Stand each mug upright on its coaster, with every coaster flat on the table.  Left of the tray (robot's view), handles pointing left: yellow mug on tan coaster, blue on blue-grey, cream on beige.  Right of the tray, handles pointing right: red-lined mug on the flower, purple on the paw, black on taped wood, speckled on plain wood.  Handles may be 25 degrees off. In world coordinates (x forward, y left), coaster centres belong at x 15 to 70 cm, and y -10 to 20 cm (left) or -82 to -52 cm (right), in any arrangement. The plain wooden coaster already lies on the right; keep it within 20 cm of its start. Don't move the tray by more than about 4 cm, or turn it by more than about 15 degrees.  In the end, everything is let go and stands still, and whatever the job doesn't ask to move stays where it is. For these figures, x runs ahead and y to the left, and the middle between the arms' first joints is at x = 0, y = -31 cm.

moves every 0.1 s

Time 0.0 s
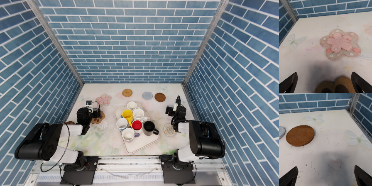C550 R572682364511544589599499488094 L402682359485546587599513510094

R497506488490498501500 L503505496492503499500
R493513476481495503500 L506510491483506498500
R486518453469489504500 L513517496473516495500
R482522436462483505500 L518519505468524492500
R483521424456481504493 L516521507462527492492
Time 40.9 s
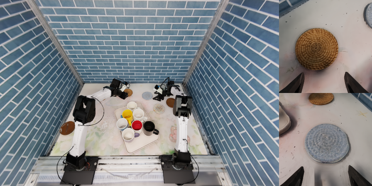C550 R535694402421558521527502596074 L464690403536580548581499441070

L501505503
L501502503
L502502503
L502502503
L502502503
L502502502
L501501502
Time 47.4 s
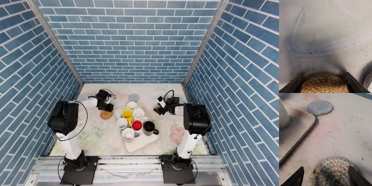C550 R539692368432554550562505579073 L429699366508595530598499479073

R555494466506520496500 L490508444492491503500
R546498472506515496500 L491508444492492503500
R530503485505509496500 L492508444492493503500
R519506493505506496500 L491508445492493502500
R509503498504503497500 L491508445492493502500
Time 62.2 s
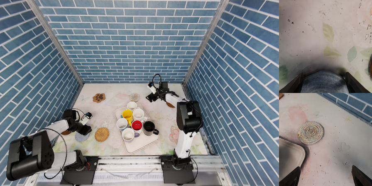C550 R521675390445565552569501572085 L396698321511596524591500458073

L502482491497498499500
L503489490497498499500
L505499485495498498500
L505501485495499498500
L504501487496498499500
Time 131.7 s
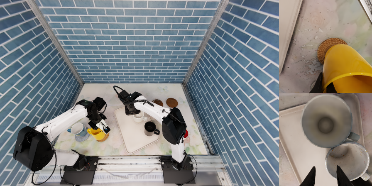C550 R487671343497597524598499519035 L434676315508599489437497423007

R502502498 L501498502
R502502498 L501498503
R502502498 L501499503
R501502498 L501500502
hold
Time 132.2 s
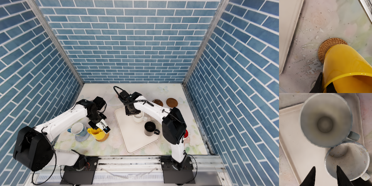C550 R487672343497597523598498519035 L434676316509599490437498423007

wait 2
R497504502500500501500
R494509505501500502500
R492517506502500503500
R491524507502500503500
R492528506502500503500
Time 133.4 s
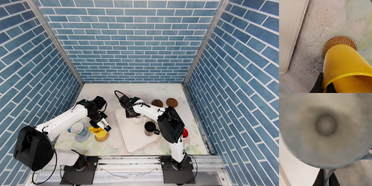C550 R487683343497597524598498519008 L436677319510599495437502423007

R499501498499500501492 L496515493496500502530
R500501499499500500494 L495512490495500503530
R500501498499500500494 L495510491496500502522
R500500499499500500494 L496510491496500502500
R505488496498500498494 L495508491495500502500
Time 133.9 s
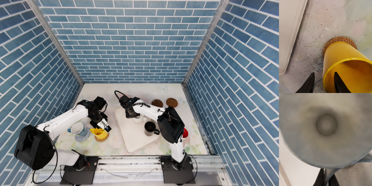C550 R486683343497597524598499519007 L435678319510599494437502423035

R510475492496500496494 L495506489495500503500
R512455492496500495494 L494497486493500503500
R511436494498500495494 L493488483492500504500
R508423497 L493477486493500503500
R511420495500500497494 L494471488495500503500
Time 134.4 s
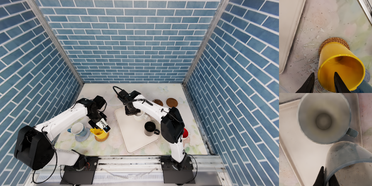C550 R488668342500598520598496519007 L435673316508599489437497423035

R518428500501496498494 L498471493496495502500
R524437507501493498494 L502473498497490501500
R539459527505486500494 L516481515497471499500
R550471547509482504494 L528489530497454496500
R565483553509480504494 L539498540495446494500
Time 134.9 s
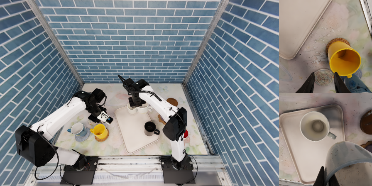C550 R498654350497598520596497528007 L439662323513599493459499409035

R571481551510478504494 L544503544495443493500
R567477545510473504494 L546503546497444492500
R563479541509469504494 L547502547499444492500
R562486540509468503494 L546502549500445492500
R564493542509469503494 L545502551502445492500
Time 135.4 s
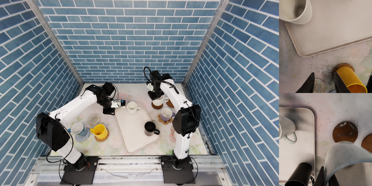C550 R529656366491598518587500549007 L456662340522597502522497402035

R565503542511473502494 L543503552503445492500
R566511543512477501494 L540504553505445493500
R566517537512481502494 L536506555506445495500
R566523530510483502494 L532507557507445497500
R555527523507488502494 L525513555507451498500
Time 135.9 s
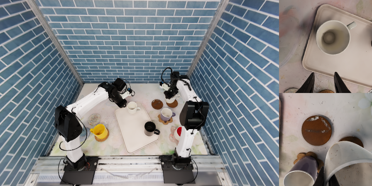C550 R559667376486597518578500562007 L471662356522596518574496432035

R544528518506492502494 L520518552507457499500
R524521509503496502494 L512522535505475501500
R509513503501499503494 L509522521504491501500
R500501504503500503494 L505515512504499501500
R498494506504500503494 L505509510505500501500
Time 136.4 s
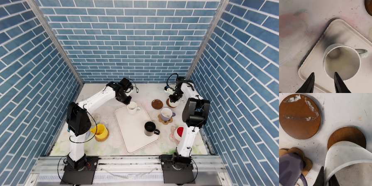C550 R569679375486598512578503563007 L475667365517596524587496451035

R499490508505500502494 L503510508504500501500
R499488509506500502494 L503510507504500502500
R499488509506500502494 L502510507503500502500
R499488509506500502494 L501511506503500502500
R499488508505500502494 L500510506503500502500
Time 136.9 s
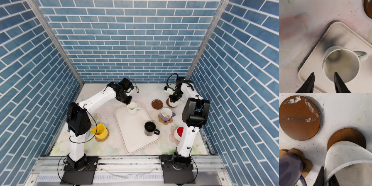C550 R569679376485598513578503563007 L476668365518595526587497450035

R500489506504500502494 L500509504
R500489505504500501494 L500505504
R500490505504500500494 L501501502
R500490505503499500494
R501491504
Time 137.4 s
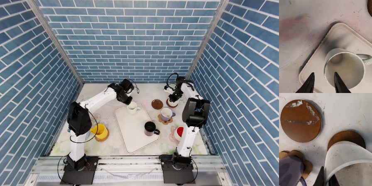C550 R568678377483597516577503563007 L476670367516595528587500451035

R501492503
R500496499
R500498497
R500498497
R500498497
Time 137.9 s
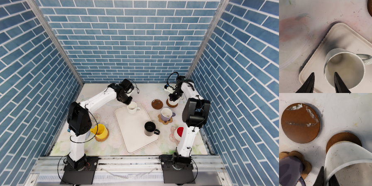C550 R568677378483597517577502564007 L476670367516595528587500450035

R500498498
R500498498
hold
hold
hold
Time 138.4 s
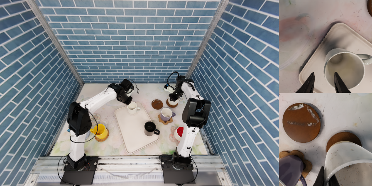C550 R568676377483597517577502564007 L476670367516595528587500450035

R500502500
R500503499
R500502500
R502508505501500500494 L501504502500500499500
R505513510502500499494 L504509506502500498500
R504516509 L505516508503500498500
R504519507 L507521510504500497500
R503520502498501500529 L507523510504500497500
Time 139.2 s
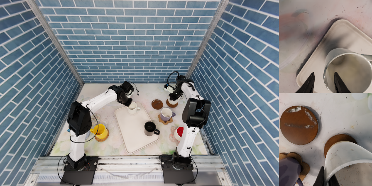C550 R568676379484597520577500564010 L476676366516595527587500450035

R502519497496501500529 L507524510504500497500
R502517497496501500522 L504517506502500498487
R502517495495501501500 L501510502500499499487
R502516494495501501500 L501503502500499499470
R502515493494501501500 L500502502500499500477
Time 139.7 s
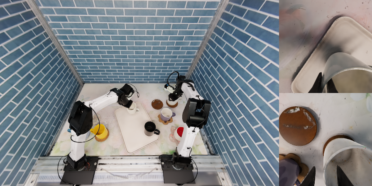C550 R568676380484596521577499564035 L476681366516595527587500450008

R500506489492501501500 L500502502500499500491
R499498485490501501500 L500502502500499500493
R499488484490501501500 L499502502500499500493
R499484484490501501500 L500502502500499500493
R498486485491503501500 L496489498499497501493
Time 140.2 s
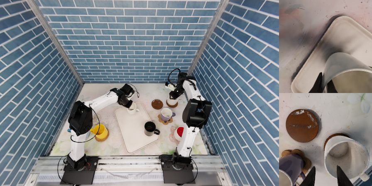C550 R568668379484597520577499564035 L476681366516595527586499450008

R496489486492505501500 L492475495497495501493
R483494480495516500500 L480461495500479499493
R471495474498527499500 L471447499505464496493
R456498461498535500500 L460444501511453493493
R447502457498539500500 L453442498515449492493
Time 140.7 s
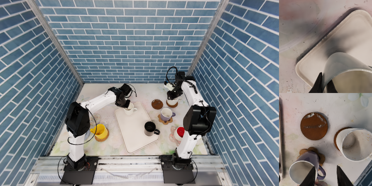C550 R558659369488596524588499548035 L468676361505596526597502476008

R448510453497543501500 L444451491513448493493
R451517450495545501500 L440463489511448494493
R454520448494546500500 L438474485509449496493
R455519447494546499500 L437479481508449497493
R457520447495545498500 L438480480508450498493
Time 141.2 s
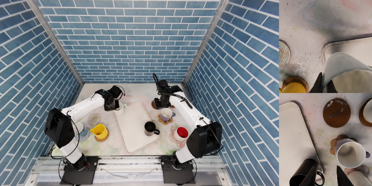C550 R533657347495596526600503509035 L446671352488595527594502533008

R458521445495545497500 L438480480509451498493
R460525446496545496500 L437481479509451499493
R460527447497545496500 L436483477509452500493
R465533460498537496500 L437485477508452501493
R470537471500528496500 L437486476507453502493
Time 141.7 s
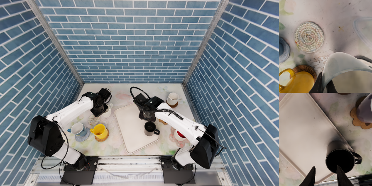C550 R511660326500597525596507473035 L423671341474595518562502579008

R485540486499516494500 L438488475506454503493
R494542494498505492500 L439490473504455503493
R504534499497501490500 L447497478505461502493
R508528498497499489500 L455502486506467502493
R508524498497500489500 L471506489504481502493
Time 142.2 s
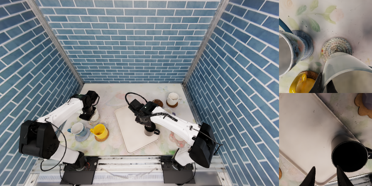C550 R507665323501597525594508467035 L403674332468595502517504598008

R508524498497500489500 L484506493502492502493
R508524498497500489500 L492500498503497502493
R508523499497500489500 L494494502504498502493
R508524499497500489500 L495491504504499502493
R508521499497500490500 L495490503504499502493
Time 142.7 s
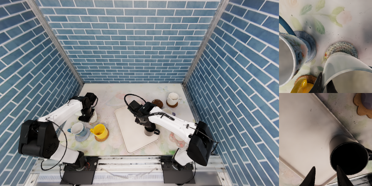C550 R508669322506597523594502467035 L401677330468595500514505599008

R506513499498500494500 L495490502503499502493
R503504500 L495490502503498502493
L495491502503499502493
L496491503503499502493
L496492502503499502493
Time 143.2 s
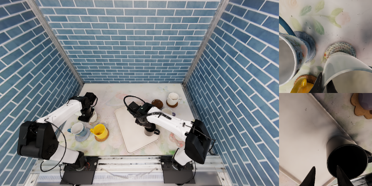C550 R509671322510597522594498467035 L401676330468595502514503599008

L497494502
L498496502
L499498502
L499499502
hold
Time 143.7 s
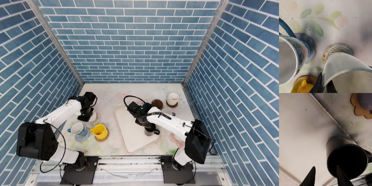C550 R509671322510597522594498467035 L400675331466594503513502599008

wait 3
R498505502501500501500 L500507504501500500493
R496510504502500502500 L500513508503501500493
R495517505503500503500 L500516505
R494522506503500504500 L500518500500500500493
R494524506503500504500 L499517494497500500528
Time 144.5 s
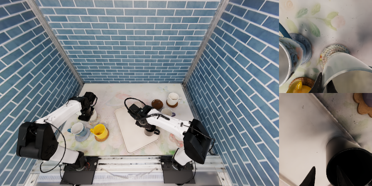C550 R510676322510597522594498467035 L400676333467594506513498599008

R493525506503500503500 L499514491495500500528
R497517503501500501487 L499513492495500500521
R502510499499500499487 L500513490494500500500
R502503499499500499470 L501512489494501499500
R501501500499500499477 L501510488493501499500
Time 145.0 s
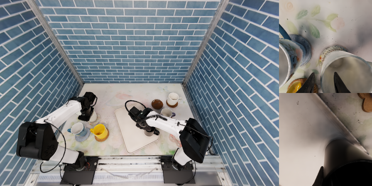C550 R510682322510597523595498468007 L400676333465594507512497599034

R500500501500501500492 L501501484491501499500
R500500501500501500494 L500492481490501500500
R500500501500501500494 L501481482490501499500
R500500501500500500494 L501475484492501499500
R506486497498500497494 L503476488493506498500
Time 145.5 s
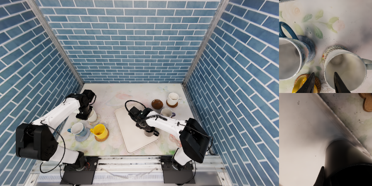C550 R510682322509597522595498467006 L400668332465594504512500599034

R513473493496500494494 L505479491493512498500
R513455501496496493494 L512488499494530497500
R509440512498492494494 L519494506495545495500
R497444545501478498494 L522500507495554494500
R491456571502467500494 L525505506494559492500
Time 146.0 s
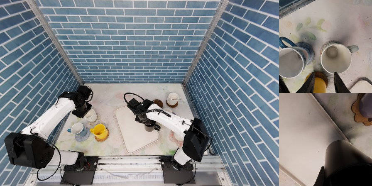C550 R509667329509597522597496476006 L401659334470594516547500588034

R495470582500460499494 L524512501491560492500
R497474580498457499494 L522515498490560492500
R509479578500461501494 L519516496489558492500
R520484580504467503494 L517515495489558492500
R539498574506478504494 L515514494489557492500
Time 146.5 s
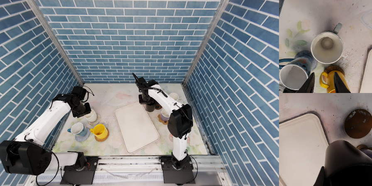C550 R513663363501598522599496512006 L405660334487597520590503543034

R550508571507487504494 L514514492489557493500
R546515558507493504494 L513513492488557494500
R537517550508496504494 L513512492488557494500
R519511533507498504494 L511511495488556495500
R506508520506500504494 L510510497488555496500
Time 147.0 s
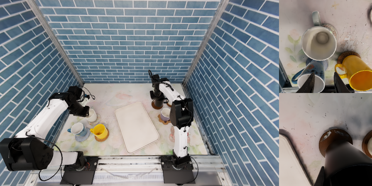C550 R534675379500598521599497512006 L404661332498599512598505482034

R498503508503499504494 L510510498489554497500
R497500502501500503494 L509510498489554498500
R498495504502500503494 L509511498489553498500
R498493504503500502494 L509511499490553499500
R498493504503500502494 L510515503492549500500
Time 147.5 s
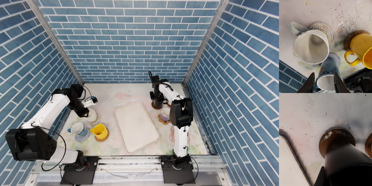C550 R533677379499598520599498513006 L404661333498600502571503430034

R498493504503500502494 L510519506494544501500
R499492505503500502494 L513522504495528498500
R499491505504500502494 L513525503496512496500
R498491505503500502494 L512522501496504495500
R498492505503500502494 L511521498496502495500
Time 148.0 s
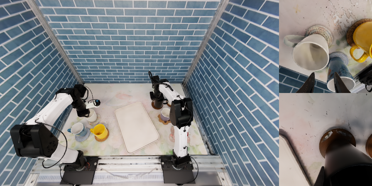C550 R533677379499598520599499513006 L405664334495600501552504415034

R498492505503500502494 L511519497495502495500
R498492505503500502494 L511518496495502495500
R499492504503500501494 L511517496495502495500
R499492503 L511517496495502495500
R500493503 L510514496496502495500
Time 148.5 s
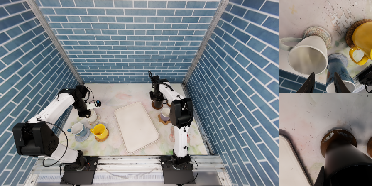C550 R532677379498598520599500513006 L406667334496600499552501414034

R500493502 L508508498498501496500
R500493502 L505503499499501497500
R500493502 L503500500
R500493502
R500494502
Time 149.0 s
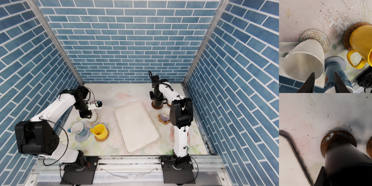C550 R532676379497598521599500513006 L408669334500600497551498414034

R500495501
R500497500
hold
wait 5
R500506504501500500494 L498505504502500500500
R499512508503500501494 L497510508504501500500
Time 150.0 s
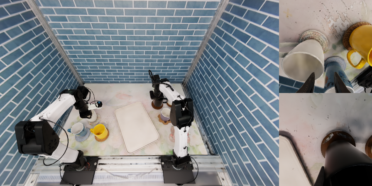C550 R532675380497597523599500513006 L408669334500600498551498414034

R499515506502500500494 L496519508504500500500
R499519502 L497527508504500500500
R501519495497500499530 L497531506503499500500
R502517492495500499530 L497531507503499500500
R502514493496500499522 L498521501501499500488
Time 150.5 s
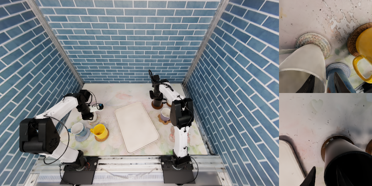C550 R532676382497596526599500513034 L408678334500600498550499413032

R501516492495500499500 L498512495499499500488
R501515491494500499500 L498505495499499500470
R502514489494500499500 L498503496499499500476
R503506485492500499500 L498503497500499500492
R503498481490499498500 L498503497500499500495
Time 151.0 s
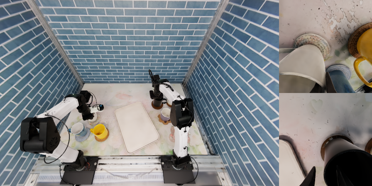C550 R532675382497597526599500513034 L408680334500600498550498413006

R503488481490499498500 L498503497500499500495
R503483482490499498500 L498503497500499500495
R505484482492500499500 L498489491497497501495
R506488481493501499500 L498475485494495501495
R517488468498505500508 L499473500499477501495
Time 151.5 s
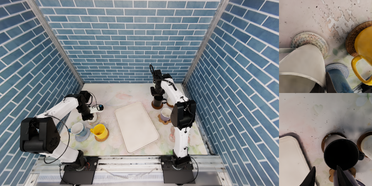C550 R533662380497596527599500512036 L408678332500600494552494415006

R526483459503509501508 L501473517505459502495
R539481441505514500517 L502482529509448503495
R546480436507517500513 L503490530509445503495
R548486431506520499527 L503495523506446502495
R547492428504522498520 L503493518504447502495
